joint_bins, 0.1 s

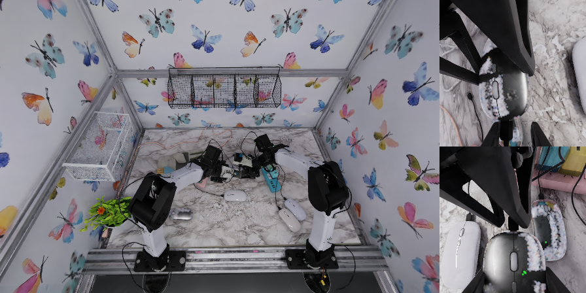R joints 23 114 83 -39 -37 -58, 362 -43 94, 2 67 -74, 100 -5 -2, 55. L joints -32 105 67 -15 19 72, 360 22 91, 32 -57 -76, -85 18 -49, 30. Camera -107 69 884, 63 -1 -78, -1 -100 0

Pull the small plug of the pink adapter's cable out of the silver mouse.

128 128 128 128 128 128 118 128 128 128 128 128 128 81
